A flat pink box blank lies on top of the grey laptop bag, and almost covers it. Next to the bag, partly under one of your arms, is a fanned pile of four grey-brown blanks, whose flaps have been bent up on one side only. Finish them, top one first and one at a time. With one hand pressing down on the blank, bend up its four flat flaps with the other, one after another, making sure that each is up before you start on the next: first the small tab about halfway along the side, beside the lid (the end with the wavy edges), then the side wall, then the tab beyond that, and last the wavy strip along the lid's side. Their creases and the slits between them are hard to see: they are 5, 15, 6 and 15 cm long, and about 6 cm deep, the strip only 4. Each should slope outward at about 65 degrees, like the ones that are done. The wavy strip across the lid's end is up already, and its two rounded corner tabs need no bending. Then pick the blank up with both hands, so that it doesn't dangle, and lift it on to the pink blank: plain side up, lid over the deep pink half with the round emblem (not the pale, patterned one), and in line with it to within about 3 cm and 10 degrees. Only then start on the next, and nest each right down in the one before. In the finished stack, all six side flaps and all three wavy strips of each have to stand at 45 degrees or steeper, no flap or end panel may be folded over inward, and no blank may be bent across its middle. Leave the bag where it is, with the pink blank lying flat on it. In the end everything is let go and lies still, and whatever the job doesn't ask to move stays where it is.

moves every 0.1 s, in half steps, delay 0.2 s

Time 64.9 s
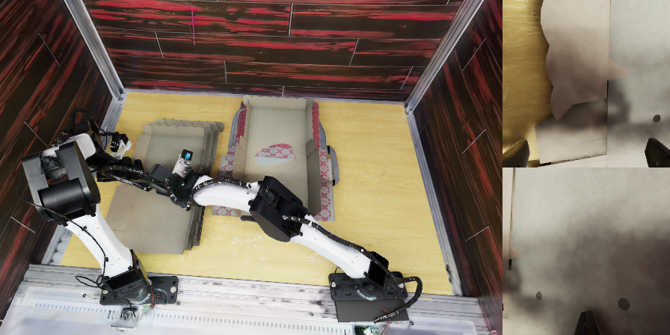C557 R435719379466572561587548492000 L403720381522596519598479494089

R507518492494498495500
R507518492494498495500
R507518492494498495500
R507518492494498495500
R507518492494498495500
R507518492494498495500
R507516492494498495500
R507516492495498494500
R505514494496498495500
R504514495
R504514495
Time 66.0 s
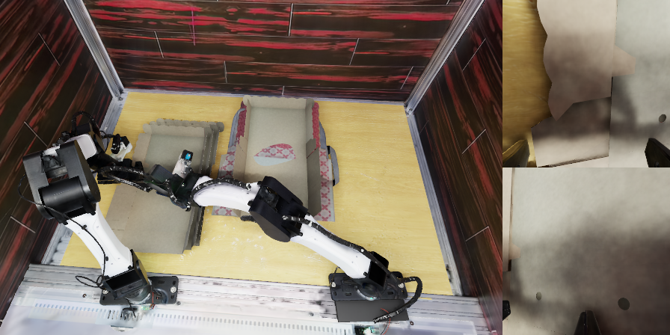C557 R435719379465572561587549492000 L403720381522596518598478495089

R504512495
R504512495
R504512495
R504512495
R504512495
R504512495
R505512496
R505512496
R504512495 L513502497
R505512496 L526502495
R505512496 L528498494
R504512495 L531494494
R504510495 L532474493
R505512496 L537454492501500492500
R505512496 L544434492501500482500
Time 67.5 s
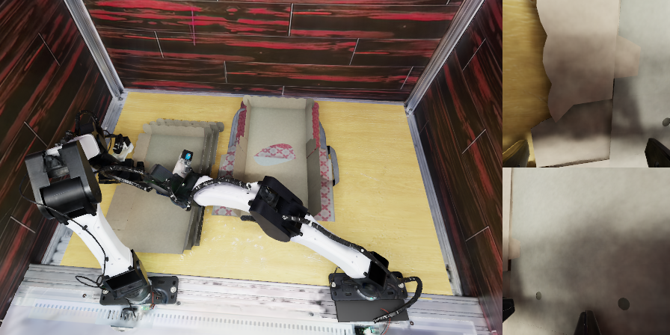C557 R435719379465572560587549492000 L403720382518597517598483496089

R505512496 L547416492504500472500
R504512495 L549402498505498461500
R505512496 L560396497506498448500
R505512496 L565406496506500442500
R505512496 L565416496505502441500
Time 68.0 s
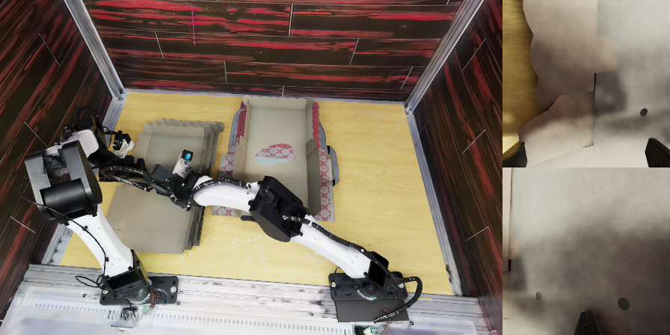C557 R435719379465572560587549492000 L406714381526595515597474498089

R505510496 L558436493506502452500
R505510496 L547452492505504464500
R505512496 L521448491504504489500
R505512496 L498436494506502511500
R505512496 L493438498505502514500
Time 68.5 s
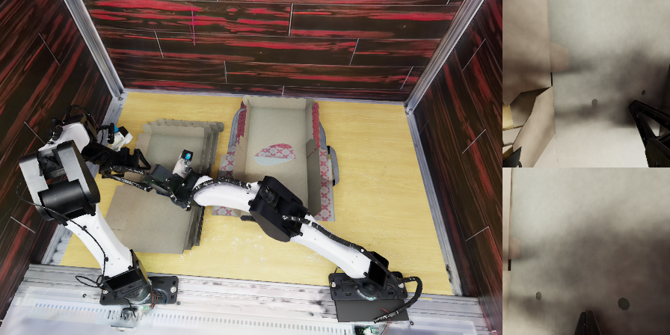C557 R435719379465572560587549492000 L412707381544588516590456497089

R505510496 L495446496506502511500
R504512495 L504452495506500505500
R505512496 L508456494507500502500
R505512496 L509456496507500500500
R505510496 L511456494507500500500
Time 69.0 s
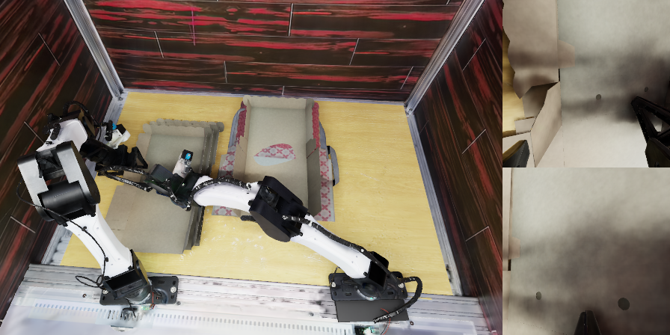C557 R435719379465572560587549492000 L409705381539591515592461498089

R505512496 L510460497507500500500
R505512496 L507472500506500498500
R505510496 L505486504
R505512496 L504498502
R505512496 L504502502
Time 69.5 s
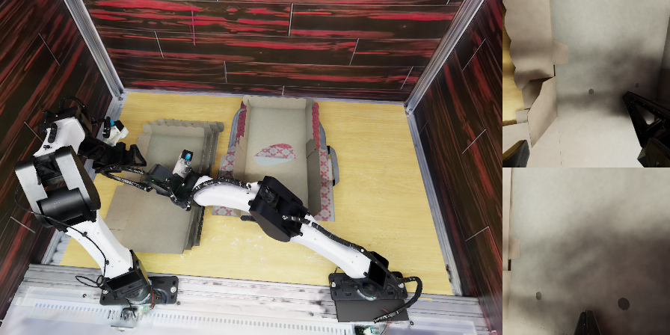C557 R435719379465572560587549492000 L410699381538591518593462496089

R504512495 L502502503
R505512496 L501504502
R505512496 L501504502
R505512496 L498504501
R504512495 L498504501
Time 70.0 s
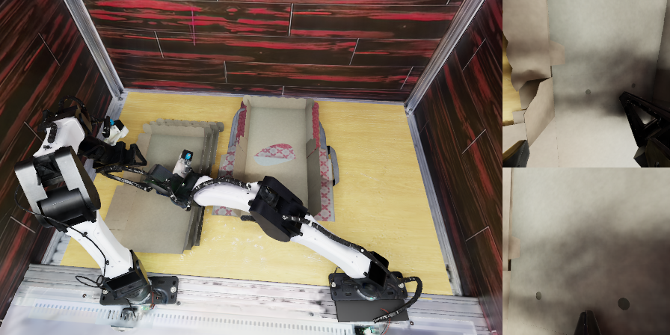C557 R435719379465572560587549492000 L410698381539590518592461496089

R505512496 L498504501
R505512496 L498504501
R505510496 L498504501
R505512496 L479524499500500507500
R505512496 L459544496500500513500
R505512496 L468562494499500511500
R505512496 L480574490496502511500
R505512496 L501558492496502508500
R505512496 L515536496499504508500
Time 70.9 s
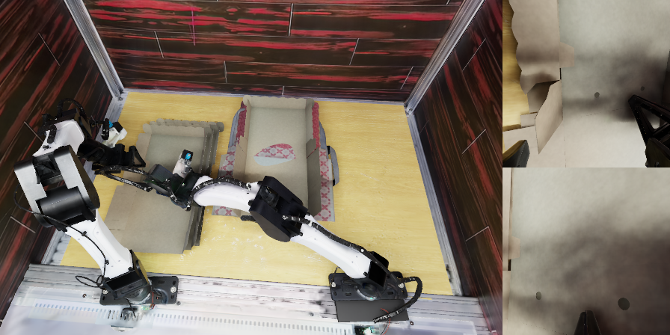C557 R435719379465572560587549492000 L408704380538591518593462497089

R505512496 L532508499500502507500
R505510496 L543494497500502507500
R505512496 L539484495500500507500
R505512496 L519482495503498508500
R505510496 L502488496502496506500
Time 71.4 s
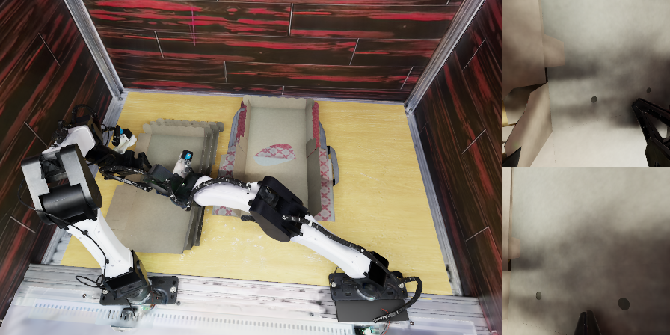C557 R435719379465572560587549492000 L415707380538591516593463495089

R505512496 L481468495500496507500
R505510496 L468444494499498506500
R505510496 L470444497500500507500
R505512496 L478460494500500507500
R505512496 L491486484496502505500
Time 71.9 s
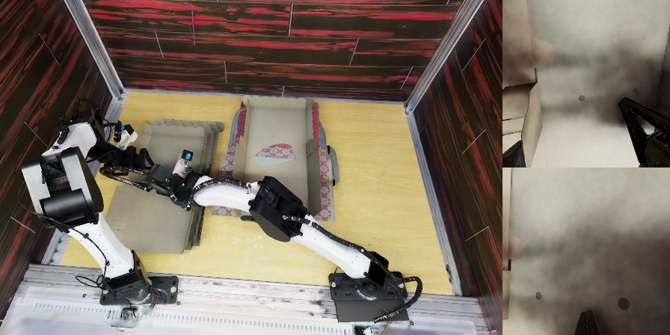C557 R435719379465572560587549492000 L413700382536591519593464496089

R505512496 L497494482496504505500
R505512496 L493494488499504506500
R505512496 L493492490500502507500
R505510496 L492492493502502506500
R505512496 L494494495
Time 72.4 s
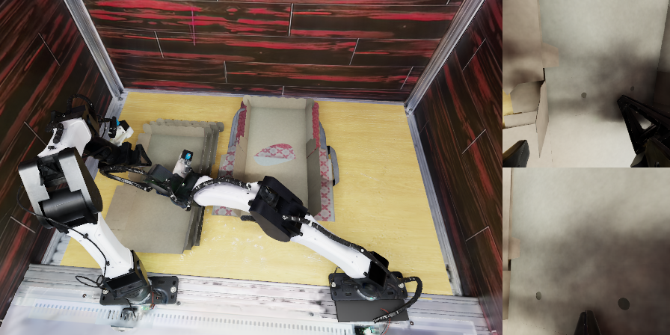C557 R435719379465572560587549492000 L413700381536592517593464496089

R505510496 L495498496
R505510496 L498504497
R505510496 L500504497
R505510496 L502504499
R505510496 L502504499
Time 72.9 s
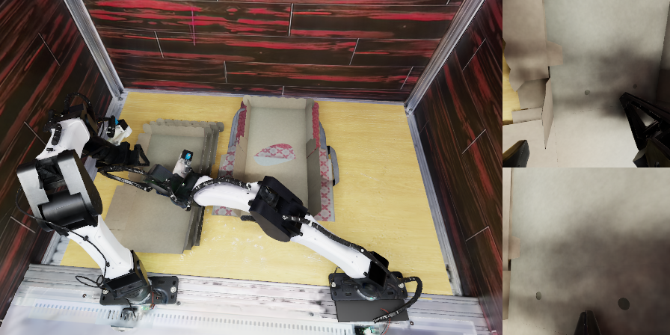C557 R435719379465572560587549492000 L412698380534592519594466495089

R505512496
R505512496
R505510496
R505512496
R505510496 L477518493499500511500
R505510496 L453536485500500523500
R505512496 L438552472501500524500
R505512496 L430554471504500525500
R505512496 L446532489507502520500
R504510495 L454526490509504516500
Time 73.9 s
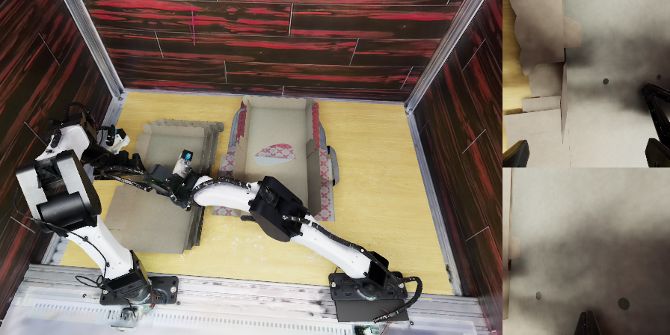C557 R435719379465572560587549492000 L405708373527595514596473498089

R505512496 L461524489511506511500
R505512496 L465528481508504507500
R505510496 L470520487508504507500
R505510496 L482518503508504507500
R505512496 L494520509506504505500
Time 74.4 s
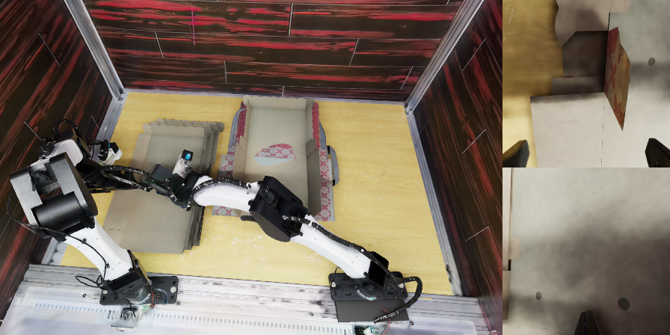C557 R435719379465572560587549492000 L399713368524596515597476498089

R505510496 L499522511506504505500
R505510496 L500522510505502504500
R505512496 L500520510
R505512496 L499518511
R505510496 L500520510
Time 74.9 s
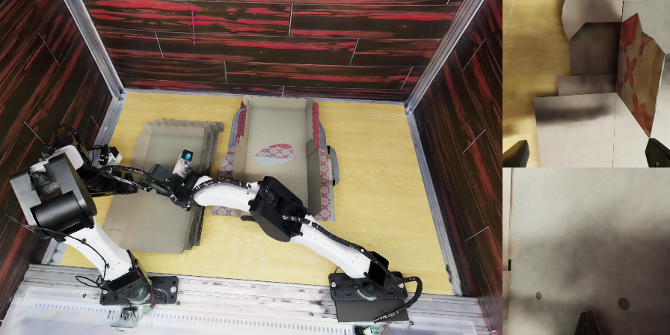C557 R435719379465572560587549492000 L399716368522596517597478496089

R505510496 L502524509
R505512496 L503524508
R505512496 L503520508
R505510496 L503516508
R505512496 L502516506
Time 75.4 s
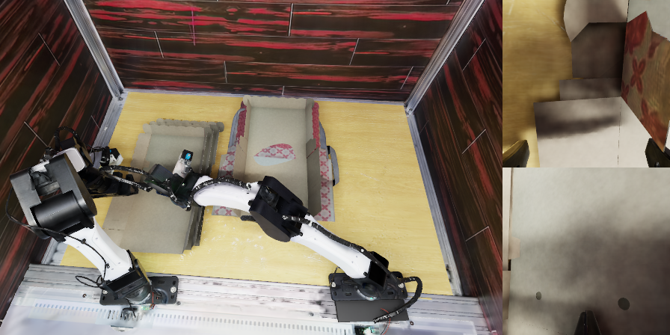C557 R435719379465572560587549492000 L399718368521596519598479496089

R505512496 L504514505
R505512496 L504514505
R505512496 L504512505
R505510496 L502506503
R505512496
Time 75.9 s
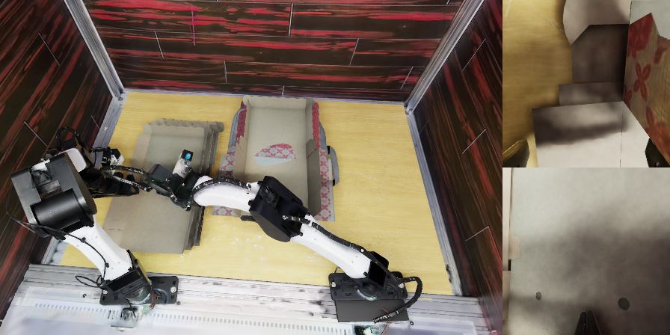C557 R435719379465572560587549492000 L399720369522596518598479495089

R505512496
R505510496
R505512496
R505512496
R505510496
R505512496 L514502505
R505510496 L529502508500502500500
R505512496 L532498506
R505512496 L535492503
R505512496 L532470499
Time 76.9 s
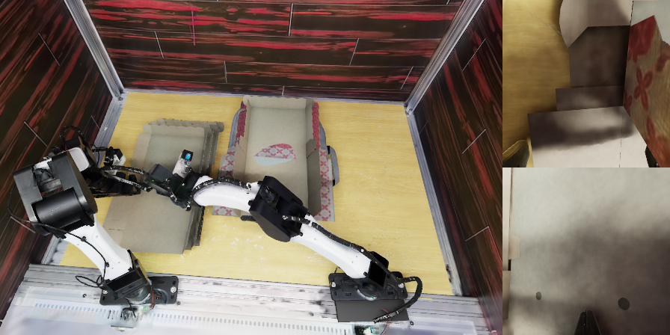C557 R435719379465572560587549492000 L401720370519597517598481495089

R505510496 L529448495502500493500
R505510496 L540432497502500493500
R505512496 L552420496504502492500
R505510496 L562426493503502490500
R505510496 L568436491500504487500
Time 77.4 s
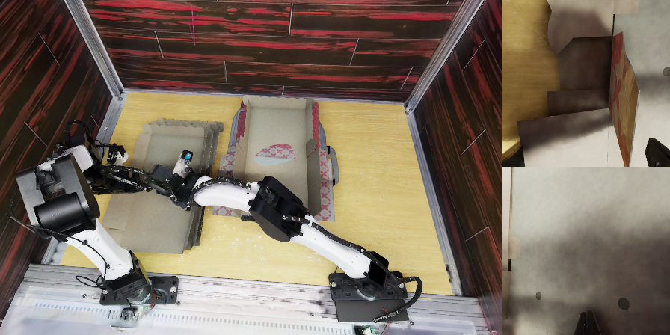C557 R435719379465572560587549492000 L403715371516597519599485496089

R504510495 L563452490499502486500
R505510496 L554464489497502487500
R505512496 L525462493500498490500
R505510496 L503454500502498493500
R505510496 L488436504506498495500
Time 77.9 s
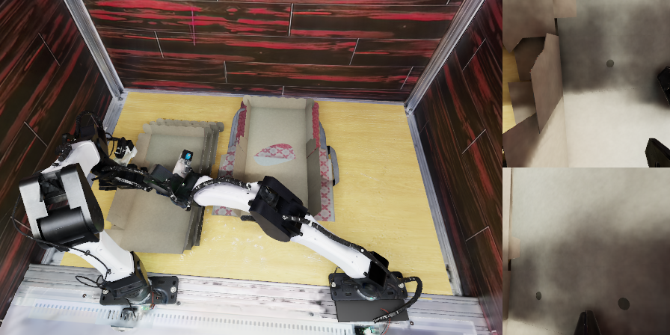C557 R435719379465572560587549492000 L412709369520597516598481494089

R505510496 L483422508508498497500
R505512496 L487436503505498496500
R505512496 L495454496505500496500
R505512496 L504470492504502495500
R505510496 L502474493505502496500
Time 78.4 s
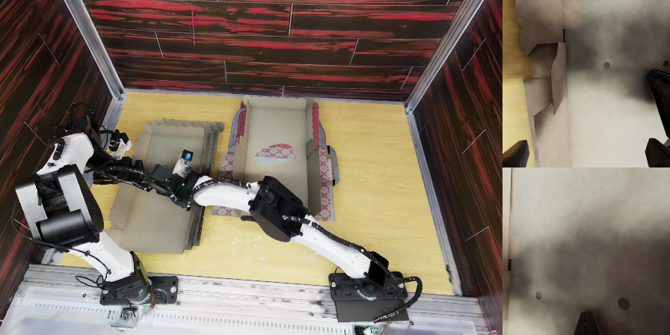C557 R435719379465572560587549492000 L410702371520597517598481496089

R505512496 L502474496506502498500
R505510496 L500474500508502497500
R505510496 L500476500506502498500
R505510496 L500484503
R505510496 L501492504
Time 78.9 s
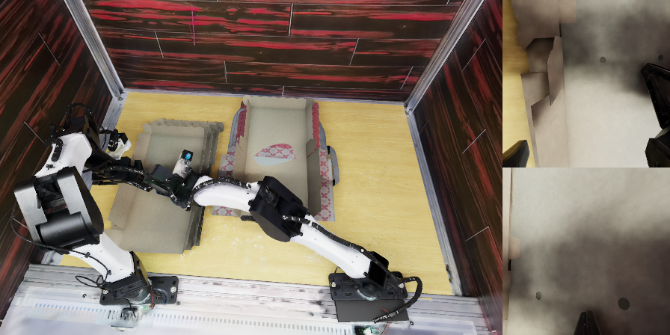C557 R435719379465572560587549492000 L410699369521596517598479495089

R505512496
R505512496
R505510496
R505510496
R505512496 L481514479500498500500
R505512496 L466526458
R505510496 L451538439500496500500
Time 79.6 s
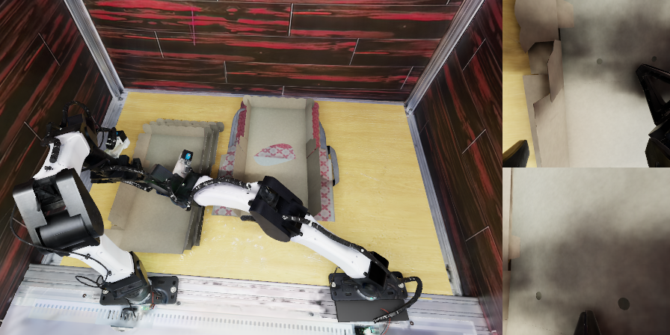C557 R435719379465572560587549492000 L410699370522596518598479494089

R505512496 L467532450
R505510496 L478528449
R505510496 L484528439504506502500
R505512496 L485532421503506500500
R505512496 L488526439
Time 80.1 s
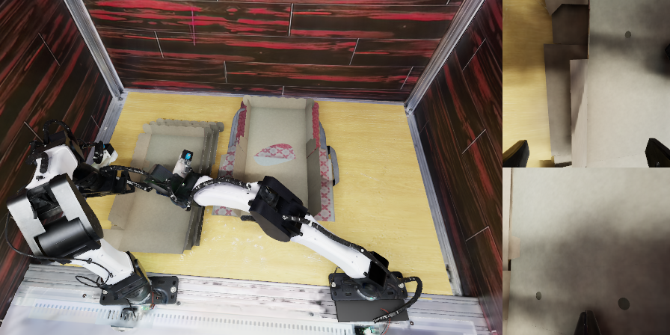C557 R435719379465572560587549492000 L402703359522596518598479497089

R505510496 L491524442501506502500
R505510496 L491528436500508500500
R505512496 L491534416
R505510496 L492528433
R505510496 L495528434500508500500
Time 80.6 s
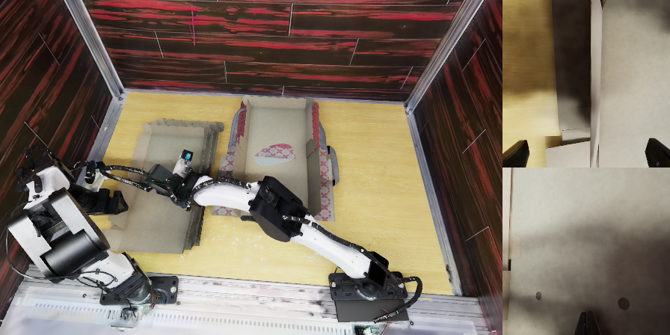C557 R435719379465572560587549492000 L398707345520596520598480499089

R505510496 L495528428500508500500
R505512496 L493534412499506498500
R505512496 L499526433498506497500
R505510496 L512538460498510497500
R505512496 L524550482496510498500
